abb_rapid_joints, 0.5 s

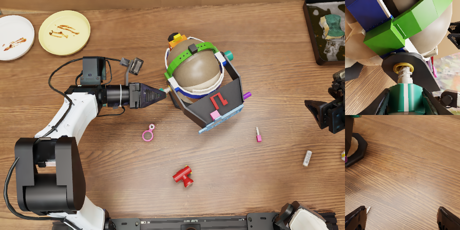R joints -35 70 60 -51 -42 -49, 296 -320 221, 69 33 -65, 43 -90 0, 65. L joints -1 103 61 -24 73 1, 349 78 160, 9 -96 -25, -43 -27 86, 28. Camera 36 34 888, 33 1 -94, -3 -100 -3
T_ROB_R: MoveAbsJ [-35.2,69.9,60.1,-51.4,-42.4,-48.8], vmax, fine, tool0;
T_ROB_R: g_MoveTo 65.3;
T_ROB_L: MoveAbsJ [-1.1,102.9,61.2,-24.1,73.2,1.4], vmax, fine, tool0;
T_ROB_L: g_MoveTo 27.5;

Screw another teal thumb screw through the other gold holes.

T_ROB_R: g_MoveTo 65.8;
T_ROB_L: MoveAbsJ [-1.1,103.6,62.0,-24.6,73.1,2.1], vmax, fine, tool0;
T_ROB_L: g_MoveTo 0.0;
